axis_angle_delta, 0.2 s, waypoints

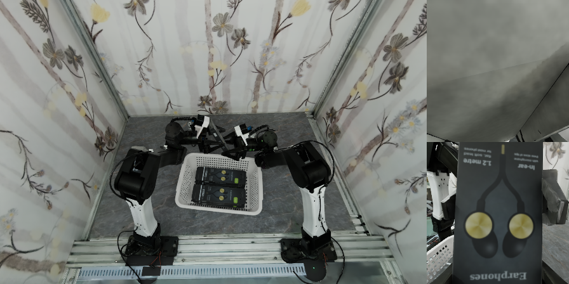R 347 27 204, -17 98 10, 98 18 -8, 70. L 349 34 265, -3 -100 8, -100 4 1, 71. Camera -155 44 883, 61 3 -79, 2 -100 -2

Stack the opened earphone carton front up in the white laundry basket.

right position: 0.0 0.0 0.0; rotation: 0.54 -0.78 -0.30 0.1; gripper: 6.0
left position: 0.0 0.0 0.0; gripper: 7.3
